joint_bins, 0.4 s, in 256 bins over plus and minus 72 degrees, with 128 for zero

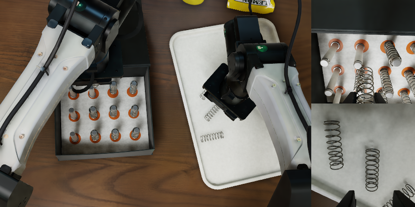R joints 5 113 84 -61 -1 46, 364 -224 66, -1 0 -100, -67 -75 1, 30. L joints -29 131 129 -88 1 -33, 391 39 142, 0 0 -100, 9 -100 0, 14. Camera 158 1 872, 24 -10 -96, 0 -99 11

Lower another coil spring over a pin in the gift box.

128 130 127 131 128 128 86 128 127 127 129 128 128 0
